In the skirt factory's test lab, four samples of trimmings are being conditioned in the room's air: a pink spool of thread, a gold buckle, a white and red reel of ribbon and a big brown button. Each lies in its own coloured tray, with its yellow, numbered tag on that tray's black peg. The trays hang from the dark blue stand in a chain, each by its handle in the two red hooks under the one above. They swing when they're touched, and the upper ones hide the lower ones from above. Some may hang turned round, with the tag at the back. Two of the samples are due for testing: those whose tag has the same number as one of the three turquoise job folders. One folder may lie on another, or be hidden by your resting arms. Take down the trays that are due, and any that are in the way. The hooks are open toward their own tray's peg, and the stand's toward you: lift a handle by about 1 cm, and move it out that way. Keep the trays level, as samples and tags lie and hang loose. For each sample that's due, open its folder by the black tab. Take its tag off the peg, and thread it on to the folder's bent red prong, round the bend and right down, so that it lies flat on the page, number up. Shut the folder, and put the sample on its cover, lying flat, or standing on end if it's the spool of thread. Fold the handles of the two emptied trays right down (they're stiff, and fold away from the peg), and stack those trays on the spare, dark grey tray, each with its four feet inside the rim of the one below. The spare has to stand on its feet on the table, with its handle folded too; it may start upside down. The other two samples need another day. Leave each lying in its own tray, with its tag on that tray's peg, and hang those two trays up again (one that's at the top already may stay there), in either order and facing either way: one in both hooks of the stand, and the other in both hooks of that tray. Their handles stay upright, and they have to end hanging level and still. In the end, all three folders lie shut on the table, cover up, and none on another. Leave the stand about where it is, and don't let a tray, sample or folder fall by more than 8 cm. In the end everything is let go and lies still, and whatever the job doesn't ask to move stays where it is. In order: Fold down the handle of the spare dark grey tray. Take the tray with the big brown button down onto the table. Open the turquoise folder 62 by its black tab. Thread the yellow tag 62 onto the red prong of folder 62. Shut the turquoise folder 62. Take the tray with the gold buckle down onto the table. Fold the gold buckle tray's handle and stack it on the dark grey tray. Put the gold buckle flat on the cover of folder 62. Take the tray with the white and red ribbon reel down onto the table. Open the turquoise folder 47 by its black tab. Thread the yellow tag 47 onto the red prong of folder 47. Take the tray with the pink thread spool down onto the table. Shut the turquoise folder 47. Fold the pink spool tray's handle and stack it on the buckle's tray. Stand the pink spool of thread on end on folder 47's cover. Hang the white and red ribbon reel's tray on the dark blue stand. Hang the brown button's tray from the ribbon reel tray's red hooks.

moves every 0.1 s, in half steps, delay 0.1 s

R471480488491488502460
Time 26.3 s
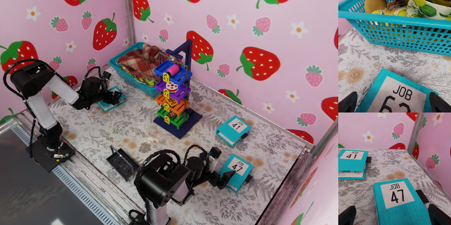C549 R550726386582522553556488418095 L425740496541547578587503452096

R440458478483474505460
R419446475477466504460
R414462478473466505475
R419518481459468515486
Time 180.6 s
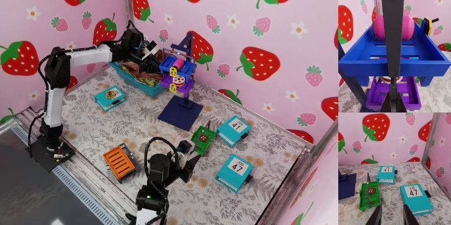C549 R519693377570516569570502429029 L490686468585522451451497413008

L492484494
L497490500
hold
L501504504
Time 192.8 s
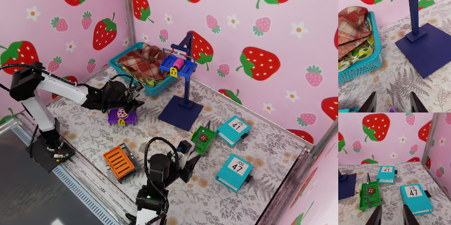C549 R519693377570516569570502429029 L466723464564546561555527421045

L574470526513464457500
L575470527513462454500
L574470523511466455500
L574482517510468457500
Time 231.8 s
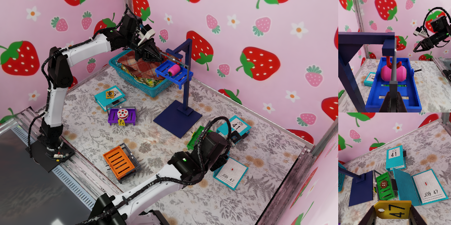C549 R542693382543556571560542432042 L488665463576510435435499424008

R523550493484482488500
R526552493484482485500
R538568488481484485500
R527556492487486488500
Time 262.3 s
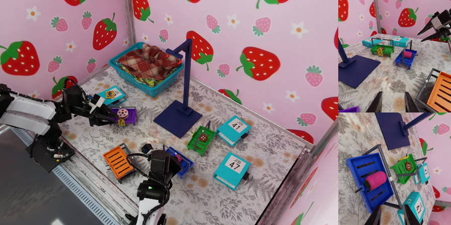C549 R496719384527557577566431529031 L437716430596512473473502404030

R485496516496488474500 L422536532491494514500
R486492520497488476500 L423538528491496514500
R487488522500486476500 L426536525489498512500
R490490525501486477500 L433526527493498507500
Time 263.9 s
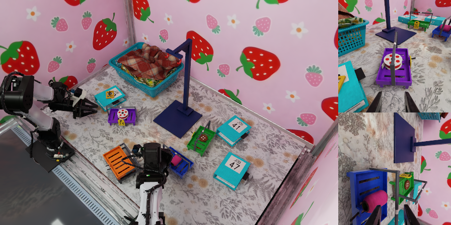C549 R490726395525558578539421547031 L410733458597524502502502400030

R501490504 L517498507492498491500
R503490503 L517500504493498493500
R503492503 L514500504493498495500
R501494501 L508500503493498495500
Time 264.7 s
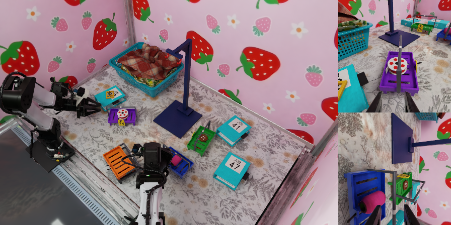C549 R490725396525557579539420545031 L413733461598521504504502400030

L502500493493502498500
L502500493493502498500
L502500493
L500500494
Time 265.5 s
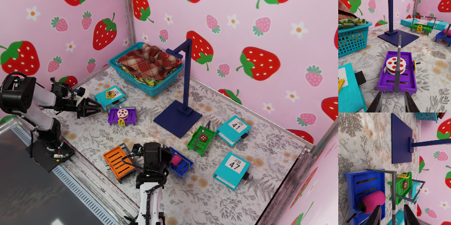C549 R490725396525557579539420545031 L413734460598521504504499400030

hold
hold
hold
hold
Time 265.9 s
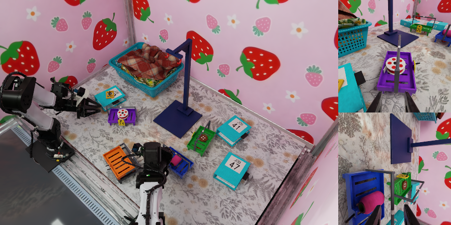C549 R490724396525556579539420545031 L414734460598521503504498400030

hold
hold
hold
R506510510
R510516520
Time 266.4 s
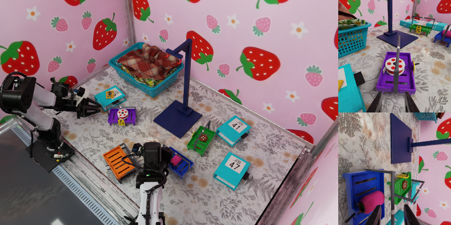C549 R491724396525557579539420545031 L414733460598520503504498400030

R511518528
R501510526
R496502525507496499500
R496494525510496499500
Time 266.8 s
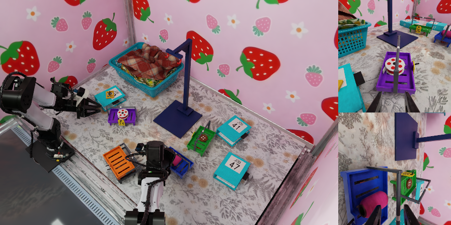C549 R493728398527559576541422547031 L414734459598520503504498400030

R498502525507496499500
R500506524
R500504524506498500500
R500502524506496500500
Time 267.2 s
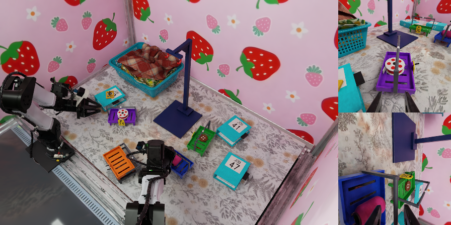C549 R494729400528558576541421546031 L414734459598520503504498400030

R499498520506496500500
R498494515506496500500
R493492514506494500500
R494494511506494500500
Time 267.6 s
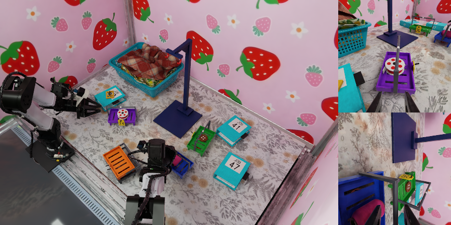C549 R495730402528558576541421545031 L414734459598520503504498400030

R492496509506494500500
R494498508504496499500
R494500505
R494502502
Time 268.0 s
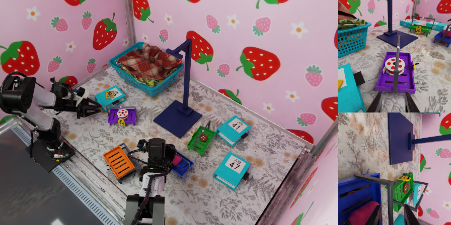C549 R495729403528556578541420544031 L414734459598520503504498400030

R496504498
R497504497
R497506497
R497506497
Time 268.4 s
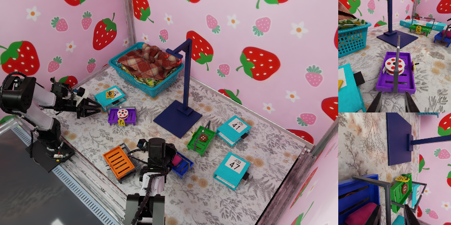C549 R494729403528556578540419543031 L414734459598520503504498400030

R497506497
R497506497
R497506497
R499506496
R499506496
R500506497
R500504497
R500504497
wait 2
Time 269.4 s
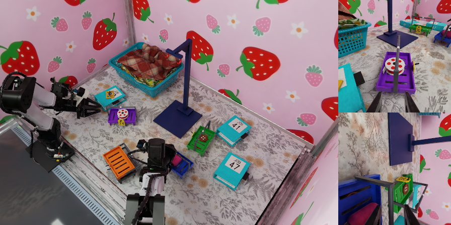C549 R494729403528556578540419544031 L414734459598520503504498400030

hold
hold
R500500500499500501468
R500500500499500501468
R500500500500500500489
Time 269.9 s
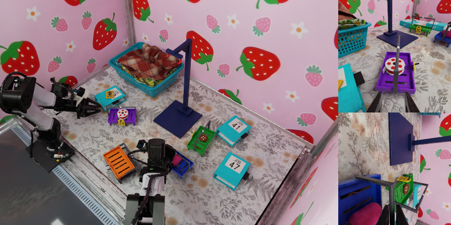C549 R494730403528556578540420544005 L414734459598520503504498400030

R501500501500500500495
R503500500500500500495
R501500501500500500495
R500474500
R497450500
R477416499501504501495
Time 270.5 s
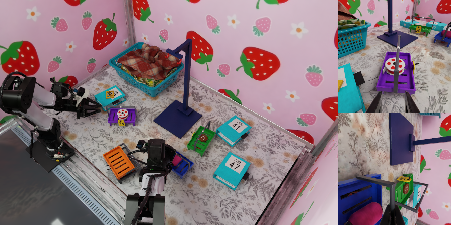C549 R494729402527557577540420545005 L414733459598520503504498400030

R457386503505508503495
R432378502508514503495
R427390493504520502495
R436422485501526501495
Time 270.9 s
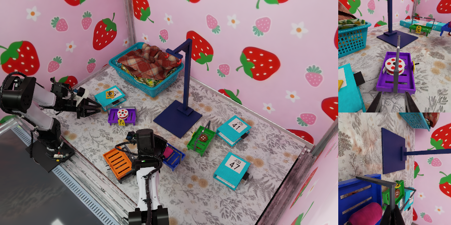C549 R480712404522556580540420545005 L414733459598520503504498400030

R449442481500530500495
R460456482499532499495
R457458485501532499495
R453454489507530499495
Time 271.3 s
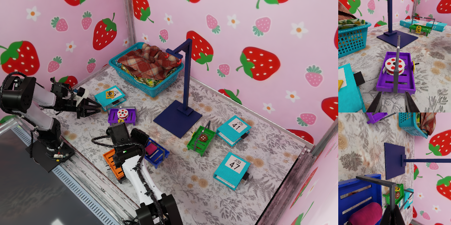C549 R466706402526559576543422546005 L414733459598520503504498400030

R451456490510530499495
R450462491510530499495
R448464490510530499495
R448466490511528498495
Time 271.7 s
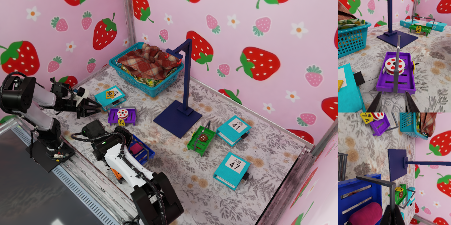C549 R453703402530560574547423543005 L414733459598520503504498400030

R448472490510528496495
R452476491510526496495
R461478492512524495495
R481478490510522494495
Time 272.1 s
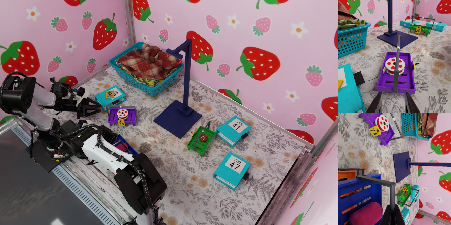C549 R439703402534561571552424540005 L414733459598520503504498400030

R496486493512518492495
R507494496510516491495
R507500499510512491495
R507496502510508491495
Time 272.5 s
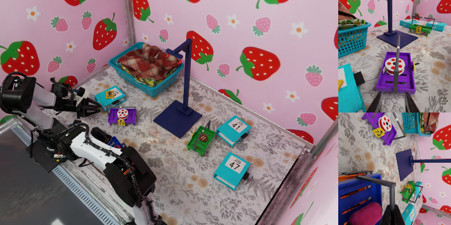C549 R436706400538561569555425536005 L414733459598520503504498400030

R508494503512506489495
R511494504512504489495
R511498504511504488495
R513504502508502488495
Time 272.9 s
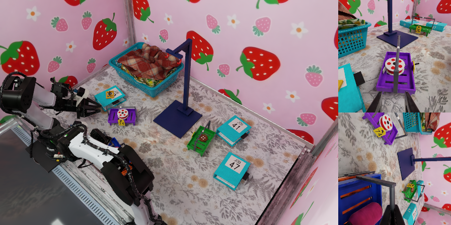C549 R436707401539561569556425535005 L414733459598520503504498400030

R513506502508502488495
R513504502508502488495
R511498504509502489495
R511492504509502489495
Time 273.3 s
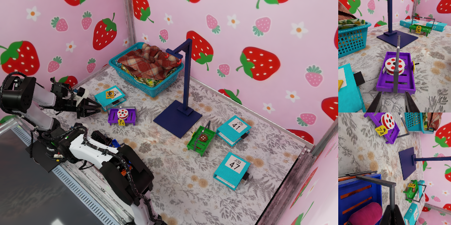C549 R436709400539561569556425535006 L414733459598520503504498400030

R511490504508502488495
R513490502509502486495
R513490502508502488495
R513490502508502488495
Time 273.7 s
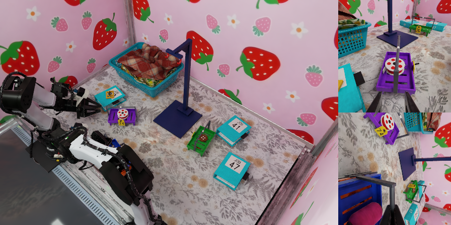C549 R436709401540560570556424533006 L414733459598520503504498400030

R511492501505502490495
R508494501503502492495
R506498498
R504500499
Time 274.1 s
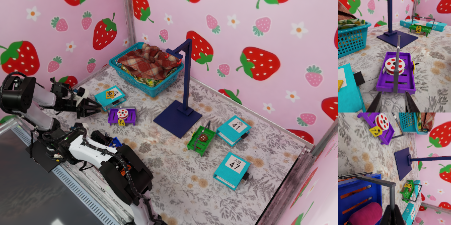C549 R437708401542556571553421530006 L414733459598520503504498400030

hold
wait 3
R499504496
R499506490496502498495
R499506490
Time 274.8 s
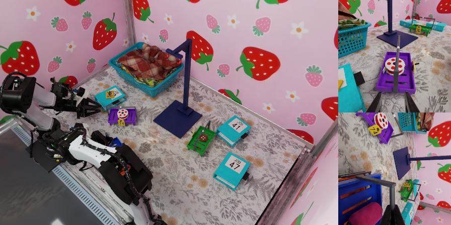C549 R437708401543556571553421530006 L414733459598520503504498400030

R499506493
hold
R496496501
R496496501
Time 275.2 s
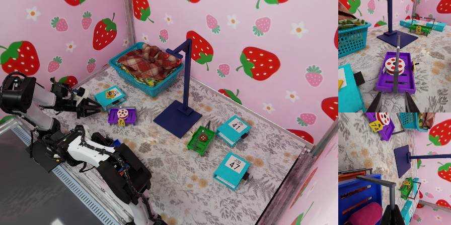C549 R438710400544556570551420531006 L414733459598520503504498400030

R496496501
R494496502
R494496502
R494498502
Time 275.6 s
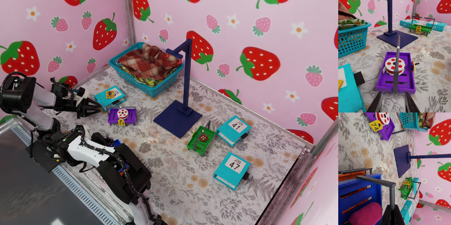C549 R438709400545556570551420531006 L414733459598520503504498400030

R496498501
hold
hold
hold
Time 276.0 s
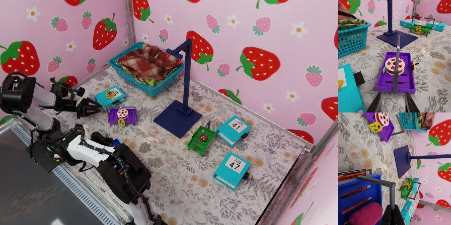C549 R437709400544556570552420531006 L414733459598520503504498400030

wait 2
R499510499499500499495
R497518500496500496495
R497516500
R499518501
R500514500497500497495
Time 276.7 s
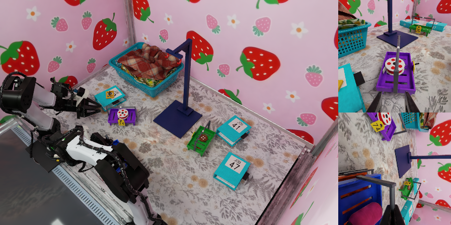C549 R437711400545556569550420532006 L414733459598520503504498400030

R500514500
R497520500496500496495
R499522501495500494495
R499520501496500496495
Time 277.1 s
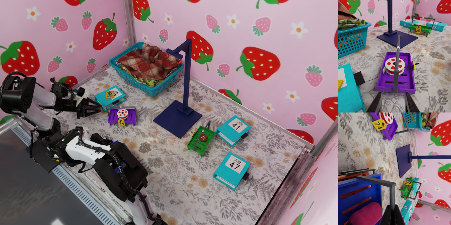C549 R437713400546556569549419533006 L414733459598520503504498400030

R500512500
R501504499
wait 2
R501504499
R500506497501502504495
R500508497501504507495
R500510497501504507495
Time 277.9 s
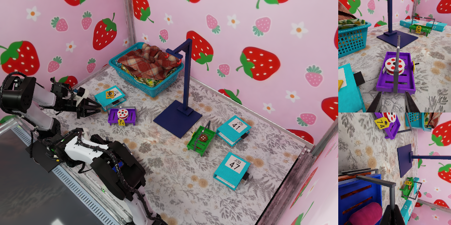C549 R436715401547556568548419534006 L414733459598520503504498400030

R506510500495502515495
R508510503487502522495
R517512507480500531495
R519512510472500541495
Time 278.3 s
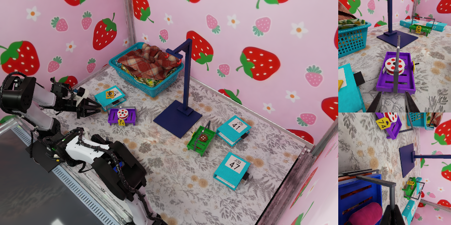C549 R437715401545560566552422534006 L414733459598520503504498400030

R518516508468498545495
R514522507466494546495
R507528505465492547495
R504530502463490549495
